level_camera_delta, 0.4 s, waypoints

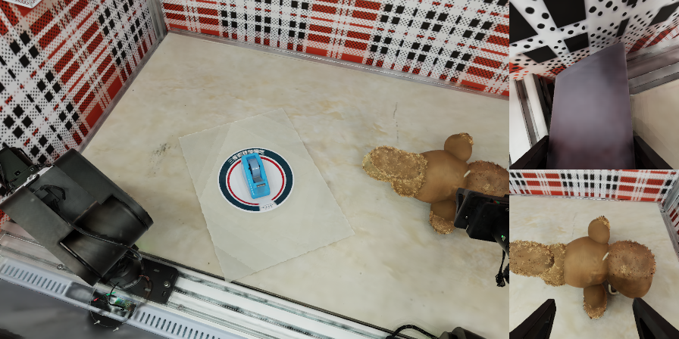R 404 536 291, 15 52 84, 98 1 -18, 75. L -450 691 353, -43 84 33, 61 0 79, 74. Camera 708, 0 84 55, 100 0 0

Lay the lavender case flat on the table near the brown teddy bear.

R500499500500500500501 L516480491496497495489
